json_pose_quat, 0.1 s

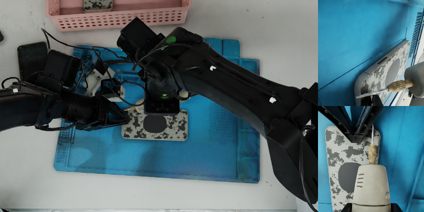R 271 -5 73, 2 12 -99, 100 1 2, 35. L 250 69 21, -4 -79 -61, -3 -61 80, 0. Camera -5 -6 859, 32 0 -95, 0 -100 0
{"right": {"position": [0.271, -0.005, 0.073], "rotation": [0.035, -0.703, -0.709, -0.048], "gripper": 0.035}, "left": {"position": [0.250, 0.069, 0.021], "rotation": [0.444, 0.896, -0.022, -0.012], "gripper": 0.000}}

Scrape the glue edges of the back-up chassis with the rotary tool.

{"right": {"position": [0.270, -0.011, 0.077], "rotation": [0.035, -0.708, -0.704, -0.051], "gripper": 0.000}, "left": {"position": [0.249, 0.072, 0.017], "rotation": [0.432, 0.902, -0.020, -0.013]}}
